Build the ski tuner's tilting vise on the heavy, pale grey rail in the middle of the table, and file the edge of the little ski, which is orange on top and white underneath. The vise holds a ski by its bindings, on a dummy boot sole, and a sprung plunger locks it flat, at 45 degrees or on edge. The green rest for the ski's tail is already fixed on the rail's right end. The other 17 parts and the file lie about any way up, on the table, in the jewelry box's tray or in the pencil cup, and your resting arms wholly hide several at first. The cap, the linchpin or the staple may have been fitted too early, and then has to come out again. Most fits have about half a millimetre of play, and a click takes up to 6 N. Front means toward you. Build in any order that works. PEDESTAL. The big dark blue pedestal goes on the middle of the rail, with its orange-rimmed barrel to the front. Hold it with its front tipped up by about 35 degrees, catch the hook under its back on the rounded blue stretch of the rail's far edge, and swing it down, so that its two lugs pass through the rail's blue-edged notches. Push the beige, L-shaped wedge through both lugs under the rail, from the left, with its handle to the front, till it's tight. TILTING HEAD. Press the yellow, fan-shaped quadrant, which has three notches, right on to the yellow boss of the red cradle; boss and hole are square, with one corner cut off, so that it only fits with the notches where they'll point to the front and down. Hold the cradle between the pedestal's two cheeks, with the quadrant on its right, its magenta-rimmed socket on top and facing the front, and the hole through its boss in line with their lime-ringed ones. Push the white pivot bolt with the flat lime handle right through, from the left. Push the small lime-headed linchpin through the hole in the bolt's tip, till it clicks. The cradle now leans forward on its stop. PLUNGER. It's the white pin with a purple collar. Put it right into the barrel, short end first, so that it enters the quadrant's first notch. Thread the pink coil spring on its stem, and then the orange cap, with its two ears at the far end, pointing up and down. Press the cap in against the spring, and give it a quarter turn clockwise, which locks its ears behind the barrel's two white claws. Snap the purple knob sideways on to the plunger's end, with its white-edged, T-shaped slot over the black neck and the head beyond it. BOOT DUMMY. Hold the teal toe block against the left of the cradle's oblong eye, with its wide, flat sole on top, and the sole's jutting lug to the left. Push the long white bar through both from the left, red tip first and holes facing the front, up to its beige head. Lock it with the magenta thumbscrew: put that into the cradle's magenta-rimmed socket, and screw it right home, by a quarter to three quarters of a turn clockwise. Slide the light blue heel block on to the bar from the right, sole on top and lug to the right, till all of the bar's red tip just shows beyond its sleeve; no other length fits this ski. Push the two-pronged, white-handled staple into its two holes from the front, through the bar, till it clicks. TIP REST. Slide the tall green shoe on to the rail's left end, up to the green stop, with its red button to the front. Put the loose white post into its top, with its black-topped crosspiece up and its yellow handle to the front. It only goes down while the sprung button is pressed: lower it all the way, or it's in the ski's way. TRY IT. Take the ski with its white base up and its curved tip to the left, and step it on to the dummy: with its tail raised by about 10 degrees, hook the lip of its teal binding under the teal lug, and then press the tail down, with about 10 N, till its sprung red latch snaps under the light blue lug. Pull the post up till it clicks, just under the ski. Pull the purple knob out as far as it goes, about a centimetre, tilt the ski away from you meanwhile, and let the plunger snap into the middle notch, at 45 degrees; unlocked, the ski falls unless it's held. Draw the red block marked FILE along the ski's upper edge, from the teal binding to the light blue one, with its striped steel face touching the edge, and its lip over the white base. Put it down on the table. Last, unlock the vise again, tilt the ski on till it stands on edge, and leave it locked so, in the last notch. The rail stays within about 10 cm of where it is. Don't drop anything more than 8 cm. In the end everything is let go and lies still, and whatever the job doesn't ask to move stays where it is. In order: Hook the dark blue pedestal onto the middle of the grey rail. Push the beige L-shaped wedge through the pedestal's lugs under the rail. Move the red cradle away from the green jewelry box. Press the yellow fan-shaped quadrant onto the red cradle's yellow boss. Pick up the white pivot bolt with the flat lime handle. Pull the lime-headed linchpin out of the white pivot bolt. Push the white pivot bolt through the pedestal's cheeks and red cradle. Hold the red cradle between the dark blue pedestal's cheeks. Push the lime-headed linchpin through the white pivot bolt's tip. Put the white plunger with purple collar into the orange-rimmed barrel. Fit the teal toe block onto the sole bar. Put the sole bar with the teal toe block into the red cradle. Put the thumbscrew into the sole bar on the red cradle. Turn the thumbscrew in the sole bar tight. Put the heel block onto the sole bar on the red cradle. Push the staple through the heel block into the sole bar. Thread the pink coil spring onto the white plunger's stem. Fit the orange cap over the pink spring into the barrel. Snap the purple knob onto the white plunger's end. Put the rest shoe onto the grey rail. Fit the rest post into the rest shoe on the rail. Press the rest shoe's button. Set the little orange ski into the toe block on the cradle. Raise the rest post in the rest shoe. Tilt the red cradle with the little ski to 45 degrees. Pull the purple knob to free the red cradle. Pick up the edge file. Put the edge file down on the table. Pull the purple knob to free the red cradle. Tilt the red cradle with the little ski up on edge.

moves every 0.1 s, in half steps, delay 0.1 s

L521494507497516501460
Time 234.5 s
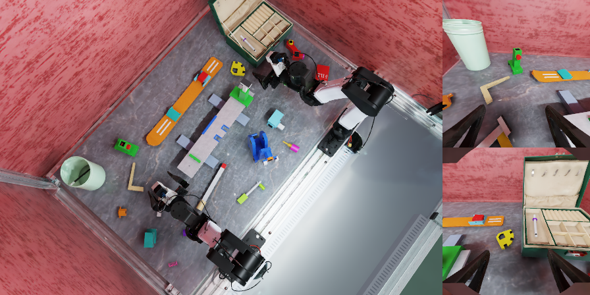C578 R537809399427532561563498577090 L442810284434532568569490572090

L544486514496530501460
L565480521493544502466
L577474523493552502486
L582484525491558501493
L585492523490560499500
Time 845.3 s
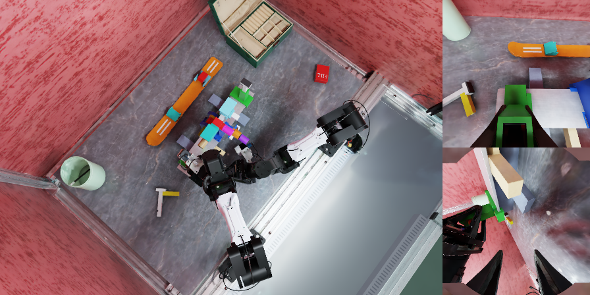C578 R502817291411544486546587483047 L470809303442570543558499581037

L491500489
L491500489
L491500489
L491502489
L491502489
L491500489
L494500492
L494502492
L496502492
L496500492
L498500493
L500502494
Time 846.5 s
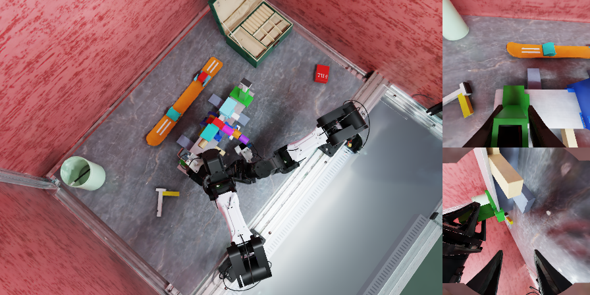C578 R502817291411544486546587483047 L469809303442570542558499582037

L500502494
L499500496
L499500496
L499500496
L499500496
L499500496
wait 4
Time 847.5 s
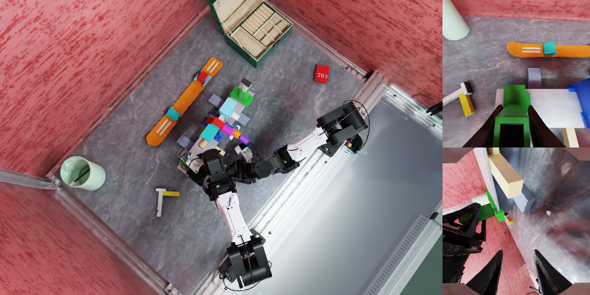C578 R502817291411544486546587483047 L469809303442570542558499582037

hold
L516476490501500503505
L531450483505500504505
L524412485513496511500
L513390492520492515500
L491374495527484521500
L480362498532482525500
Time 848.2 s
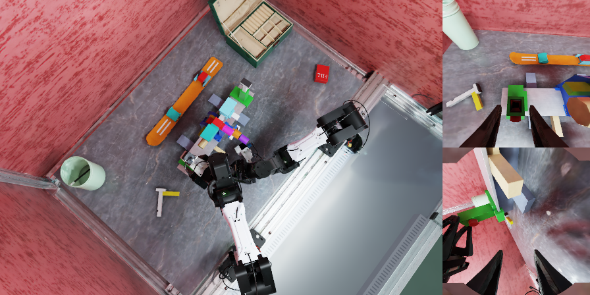C578 R502817291411544486546587483047 L471792300435561546556496583041

L478354491534480526500
L480348485536480526500
L483346475538478527500
L488348467536478524500
L492354453534480524500
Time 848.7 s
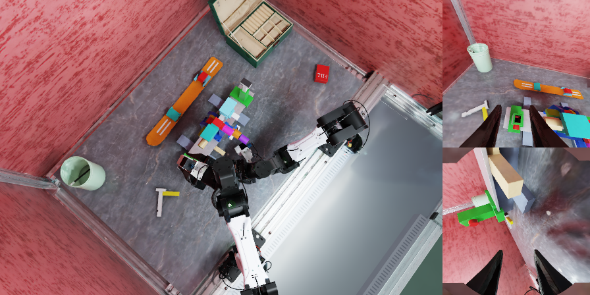C578 R502817291411544486546587483047 L467763296420537548546486587041

L498354442532480523500
L508374423519484521500
L516390411504488520500
L523454430481498513500
L525512454460508506500
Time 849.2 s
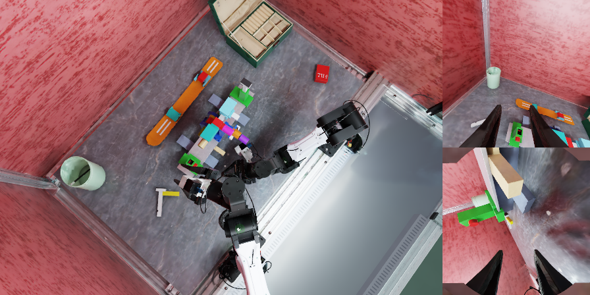C578 R502817291411544486546587483047 L468737280412517544540478589041

L523568488444516497500
L523594507440520491500
L524608516441524487500
L525618521442526483500
L520598521454522485500
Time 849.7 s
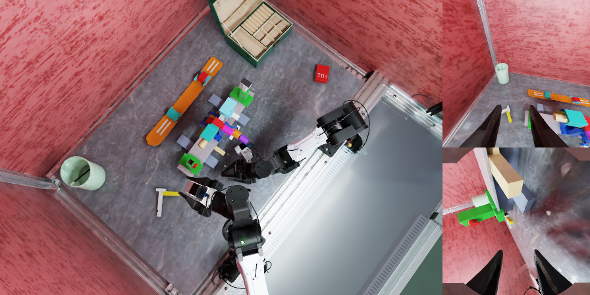C578 R502817291411544486546587483047 L471749276415532543546503589041

L521596519457520482500
L524600518460520481500
L522592516464518482500
L524598512462518479500
L523598507464516476500
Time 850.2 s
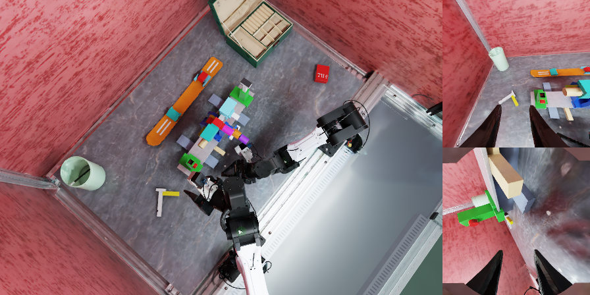C578 R502817291411544486546587483047 L474764277423549540554519582041

L522592505468514477500
L521600499466512474500
L523604495465510472500
L523598495469508473500
L521602492470504469500
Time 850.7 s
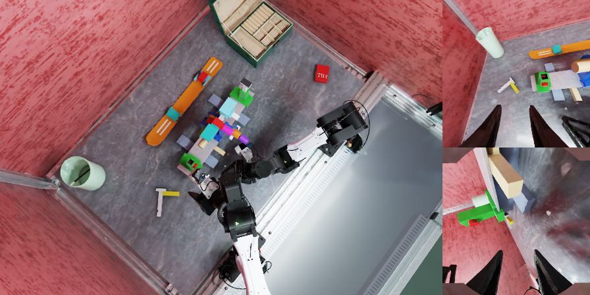C578 R502817291411544486546587483047 L477779276432566532561528574041

L521606488471500465500
L519598487475498467500
L515602486478490464500
L511604487483482461500
L509588490488482467500
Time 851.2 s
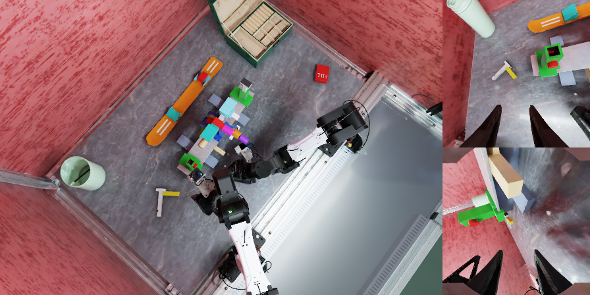C578 R502817291411544486546587483047 L477796273443580518563529572041

L501584496495474469500
L491578501505464470500
L474574508512454475500
L466570514519450479500
L459556523525450487500
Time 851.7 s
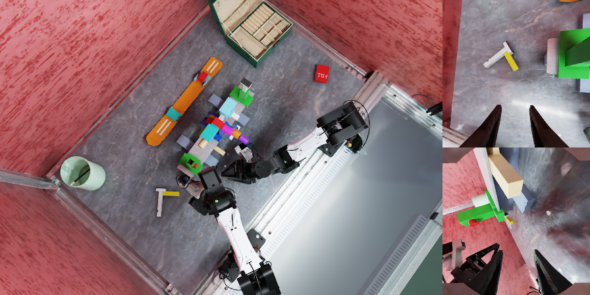C578 R502817291411544486546587483047 L473809271453588505549521585041

L452548526530450491500
L450540526529454495500
L454534525528458497500
L461528523524466497500
L477522520518478497500
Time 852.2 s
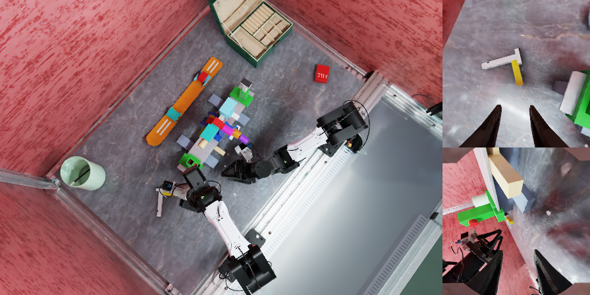C578 R502817291411544486546587483047 L462814273452588504523507597041

L480518517516482497500
L482516515513484498500
L483518513513484498500
L483520513511484497500
L484520512509484497500
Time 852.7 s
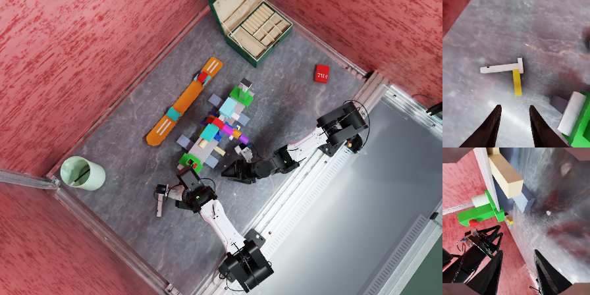C578 R502817291411544486546587483047 L458815274450586506513501599041

L484520512509486497500
L484518512509486497500
L487514513509490497500
L494512513508492496500
L498510514506496496500
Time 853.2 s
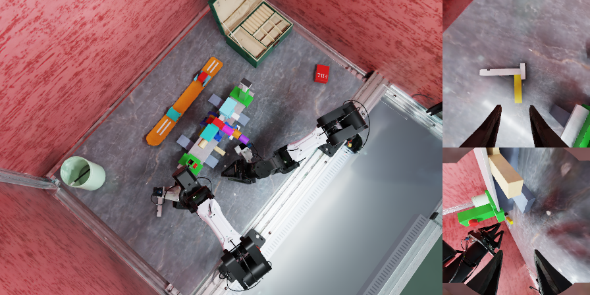C578 R502817291411544486546587483047 L455817274449586505506497600041

L500512513504498495500
L500512513
L500512513
L499508510
L499502508
